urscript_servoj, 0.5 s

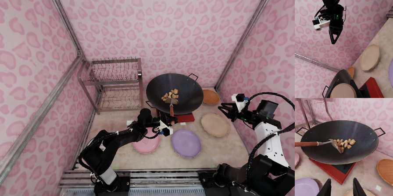R joints -37 71 61 -36 -68 -43, 319 -347 290, 75 59 -28, 62 -79 -2, 30. L joints -40 95 49 47 49 63, 264 -74 253, 4 -100 0, -46 -2 -89, 18. Camera -96 80 871, 66 0 -75, -3 -100 -3
servoj([-0.6372, 1.2343, 1.0584, -0.6234, -1.1800, -0.7478]) # right
rq_move(173) # right
servoj([-0.6926, 1.6617, 0.8545, 0.8138, 0.8537, 1.0972]) # left
rq_move(205) # left

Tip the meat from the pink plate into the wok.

rq_move(171) # right
servoj([-0.6025, 1.8557, 1.1157, 0.6481, 0.8936, 1.1632]) # left
rq_move(255) # left
